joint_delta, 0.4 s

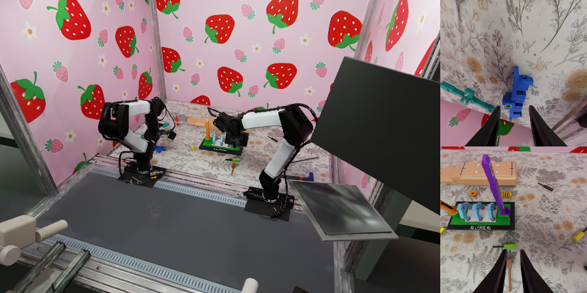R joints 69 71 46 -43 41 58, 196 -108 132, 71 3 -71, 4 -100 0, 23. L joints 1 53 33 -56 -8 88, 166 331 67, 24 14 -96, -97 -5 -25, 45. Camera -871 -350 872, 78 25 -58, 30 -95 0

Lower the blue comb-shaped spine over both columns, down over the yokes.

R500495501497503500501 L456487463521424505499
